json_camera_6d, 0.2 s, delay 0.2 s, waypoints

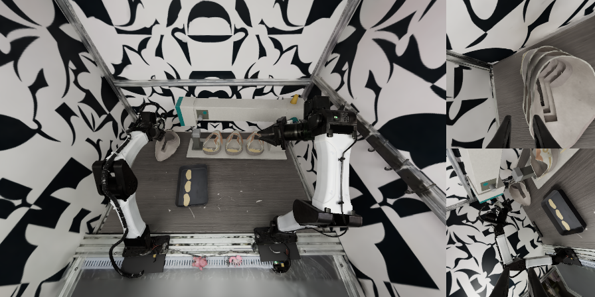R 147 -52 526, -77 2 64, 30 90 33, 17. L -408 -97 858, -25 -9 96, 85 46 26, 22. Camera 802, 1 -62 -78
{"right": {"position": [0.147, -0.052, 0.526], "rotation": [0.562, -0.443, 0.699, 0.299, 0.896, 0.328], "gripper": 0.017}, "left": {"position": [-0.408, -0.097, 0.858], "rotation": [0.467, -0.883, 0.040, 0.848, 0.460, 0.263], "gripper": 0.022}}

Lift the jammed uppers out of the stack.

{"right": {"position": [0.147, -0.051, 0.525], "rotation": [0.562, -0.438, 0.701, 0.298, 0.898, 0.322], "gripper": 0.016}, "left": {"position": [-0.408, -0.078, 0.875], "rotation": [0.471, -0.880, 0.055, 0.867, 0.474, 0.151], "gripper": 0.021}}
